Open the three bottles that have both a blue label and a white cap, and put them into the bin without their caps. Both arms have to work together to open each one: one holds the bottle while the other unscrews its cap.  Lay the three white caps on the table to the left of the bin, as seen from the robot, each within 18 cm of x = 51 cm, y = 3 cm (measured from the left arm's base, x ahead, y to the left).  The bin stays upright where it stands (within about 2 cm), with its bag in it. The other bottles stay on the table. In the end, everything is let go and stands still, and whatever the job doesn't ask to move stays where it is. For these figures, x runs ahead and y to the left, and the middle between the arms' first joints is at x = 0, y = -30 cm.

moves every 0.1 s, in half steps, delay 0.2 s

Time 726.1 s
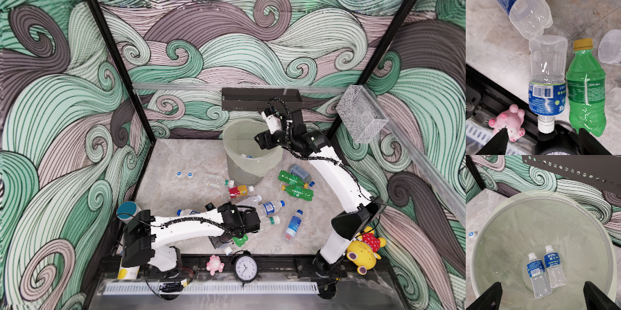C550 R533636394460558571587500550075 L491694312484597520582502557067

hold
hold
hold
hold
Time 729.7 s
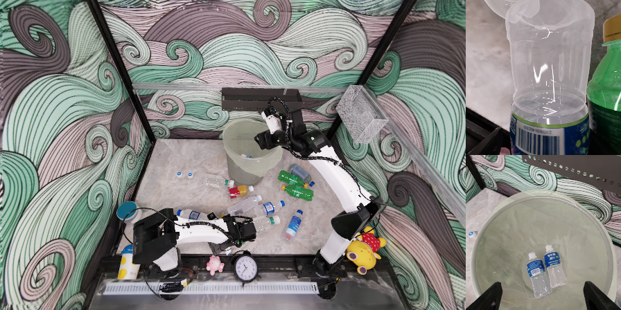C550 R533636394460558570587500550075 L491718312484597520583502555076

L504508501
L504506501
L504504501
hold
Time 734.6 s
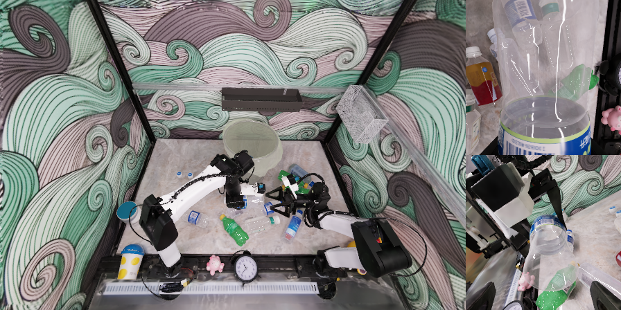C550 R537674337400500497497550586088 L510678339524597498500498400062

R443508520500512500500
R466496526504512501500
R480492528504512503500
R490492527504510503500
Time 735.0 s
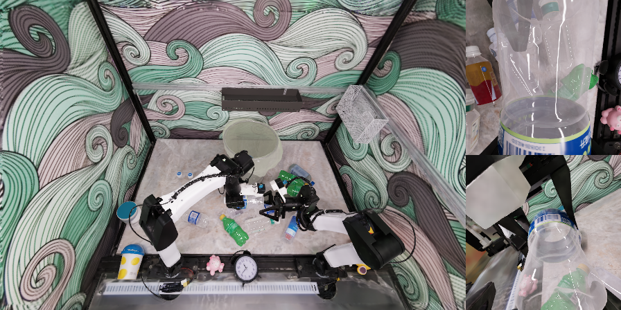C550 R527677335400501494496553585088 L510678339524597498501498400062

R495494523502508500500
R495494520502506500500
R496494518
R496494518
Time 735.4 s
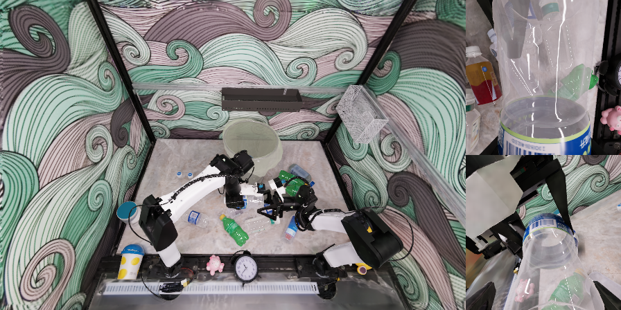C550 R526677336400501497498552586088 L509678339524597498501498400062

R496498514
R497502510498502500460
R499506504498502500460
R500504502498500500460
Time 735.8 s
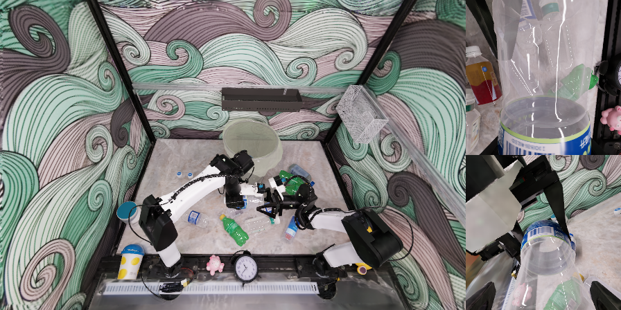C550 R525676338400500499499551586078 L509678339524597498501498400062

R501502496500498500460
R501502496500498500460
R501502496500498500460
L502500502502500500534
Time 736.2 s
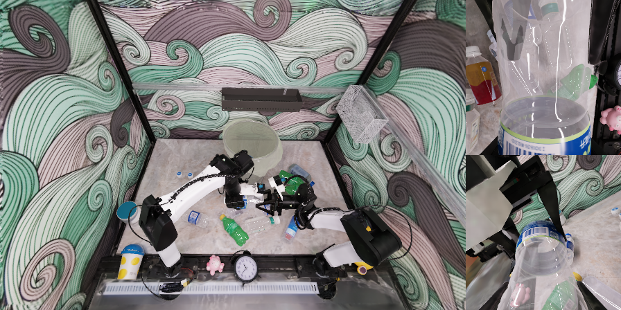C550 R525676339400500500500551586059 L509678339524597498501498400062

L502500502502500500534
L502500502502500500529
hold
hold
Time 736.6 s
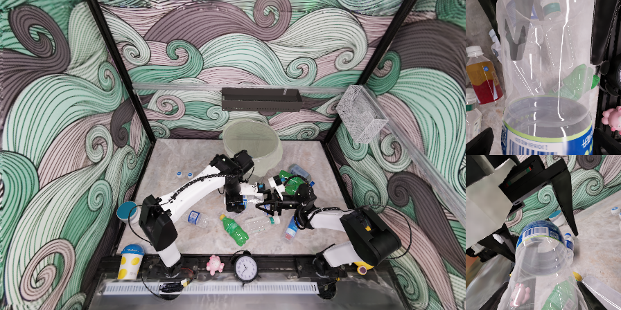C550 R525676339400501500500551586059 L509678339524597499501499400093

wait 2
R512496498 L488492496498500488500
R523492497 L476484499495500475500
R543486494 L460470498502502444495
R564482493 L458456500509504419495
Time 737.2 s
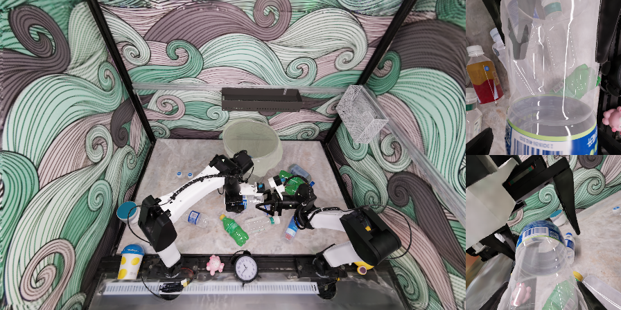C550 R525676338400501499499551586059 L508678339526597500502499400094

R558484488 L476460497528514401489
R545492484 L508460501546520389492
R522500485494496497490 L532470502559530393488
R514506490494496497490 L539464511571534397492
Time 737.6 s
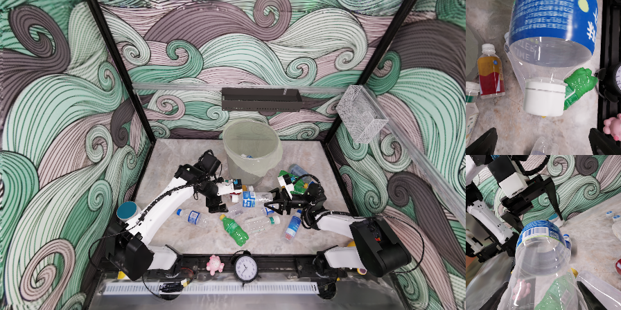C550 R534673338400499501501549587059 L496676338556582507510502400084

R507506493 L538454515579538408488
R505504497 L532446515584540419492
R504504499 L525442510584542431488
R504502501 L518442504585542439492
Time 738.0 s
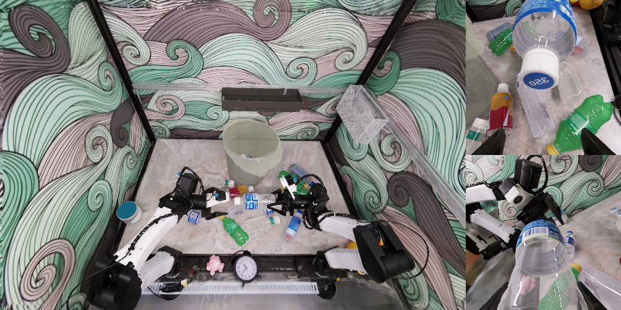C550 R536673337400500499499551586059 L497680337587547517508522403070

R504502501 L512448498584542451489
L507454491580540459493
L504456488573534468500
L500462484564530475500
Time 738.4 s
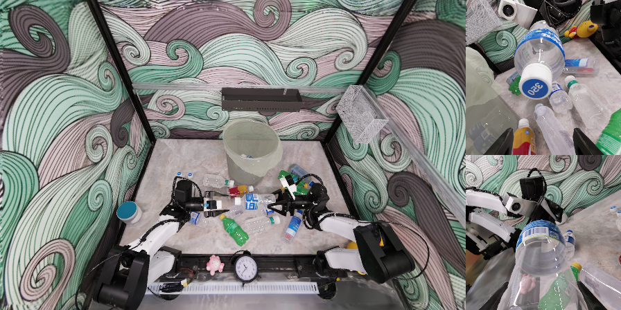C550 R536673337400500499499551586059 L499679338598516513503551414056

L500466486549522485500
L498472488536514491500
L497482490521508495500
L497492495513506496500
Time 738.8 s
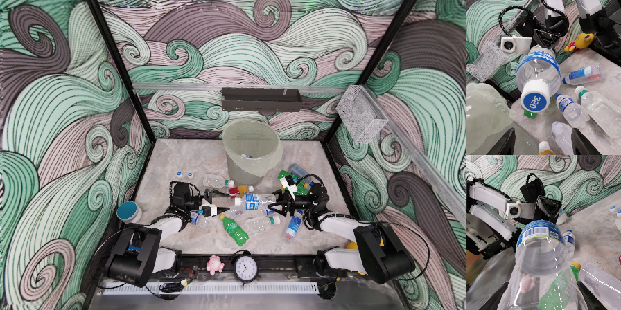C550 R536673337400501499499551586059 L500675337600503504501570429054

L498498498508504497500
hold
hold
hold
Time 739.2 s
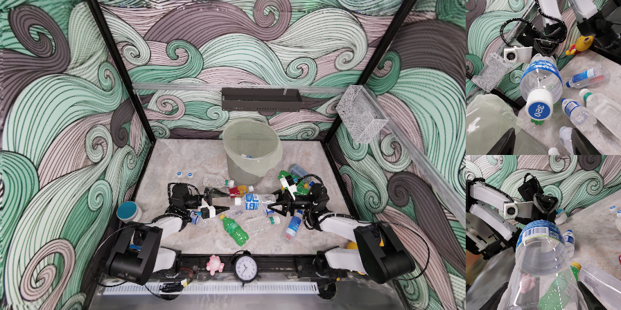C550 R536673337400501499499551586059 L500673337600500501500576435054

hold
hold
hold
hold
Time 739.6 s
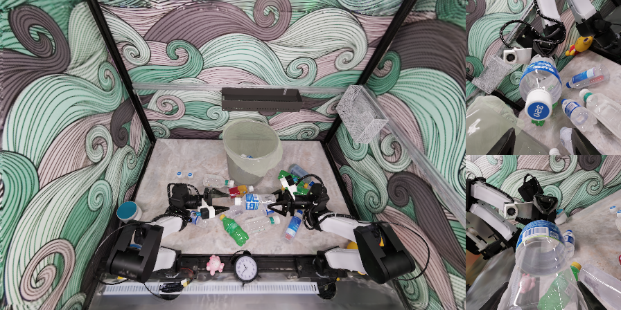C550 R536673337400501499499551586059 L500673336600500500500576435054

hold
L506496499496498501493
L514492498492496503493
L533488496489496505500
L549484499489494507500
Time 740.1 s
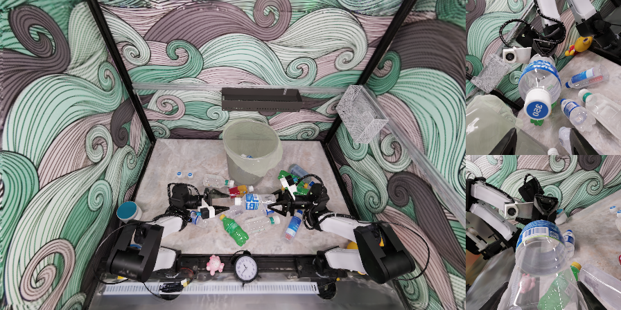C550 R536673337400501499499551586059 L500674336600500501500575434049

L550486505491494505500
L541488512495492503500
L526492514500492502500
R496498497 L519490509
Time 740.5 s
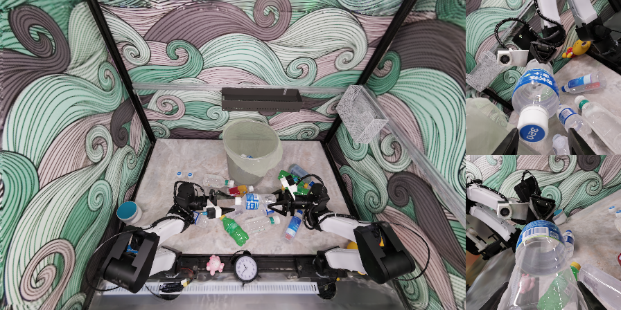C550 R537673337400501500500551586059 L505673335600503501499571429048

R495496495 L516490504
R493496493 L516490500
R493496493 L516490498
R493496493 L514490498
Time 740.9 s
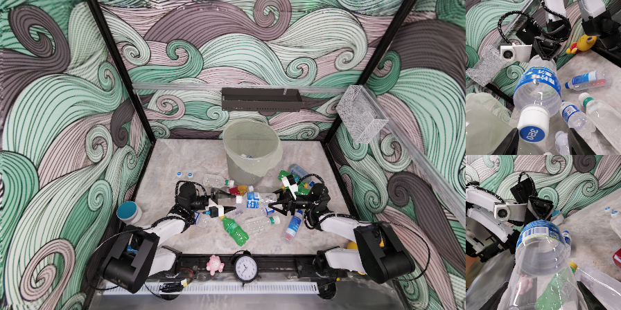C550 R537673338400501502502551586059 L506673336600503505501571429048

R493496491 L515490496
R493496491 L515490496
R493496491 L515490496
R493496491 L506490497502504500513
R493496491 L499490496502504500513
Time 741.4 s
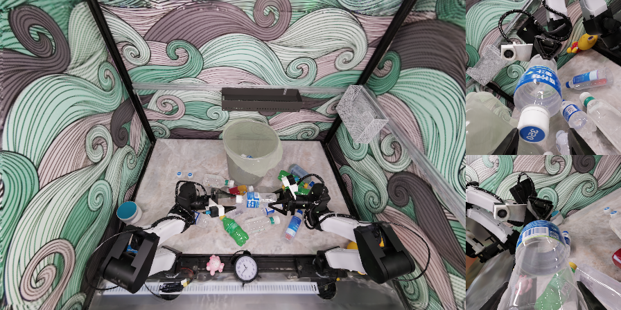C550 R537674338400501502502551586059 L506673337600504506501571429048

R493496489 L486488496502504500508
R493498489500494500490 L476484497504504499500
R499498496 L478484497506504499500
L487486492506506499500
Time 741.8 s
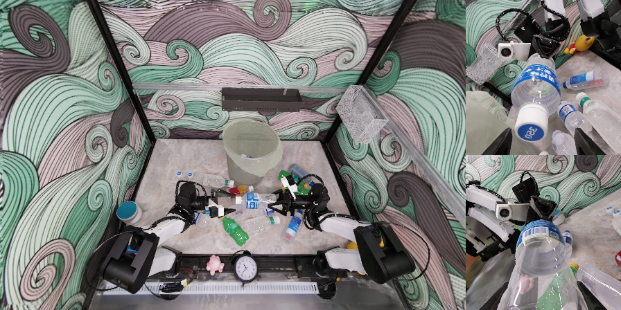C550 R537673337400501500501551586059 L505674336600504505500569427060

L497490492506506499500
L499490494506504499500
L501490496508502499500
L501490496508502499500
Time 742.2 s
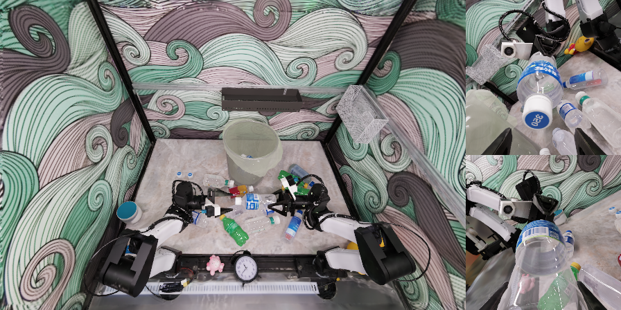C550 R536673337400500500500551586059 L503673336600504504500569427060

L501490496508502499500
L500490498506502501500
L500494498
L500494500
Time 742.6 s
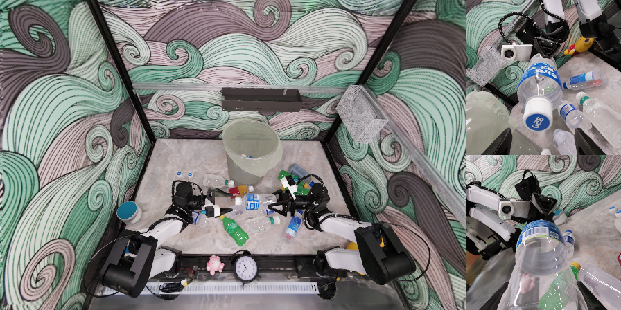C550 R536673337400501500500551586059 L503672336600504503500570429060

L502494502
L501494504
L502496502
hold
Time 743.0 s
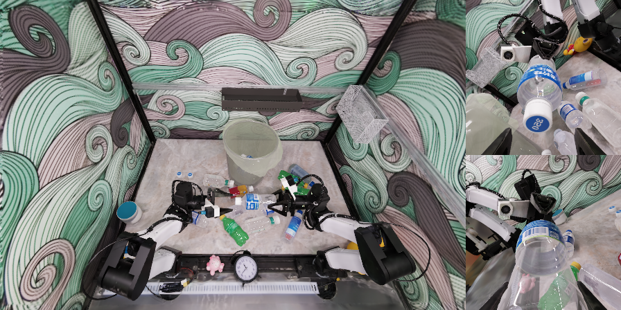C550 R536673337400501500500551586059 L503672335600504503499571429060

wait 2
L506500503
L510500503
L523500505
L533500509
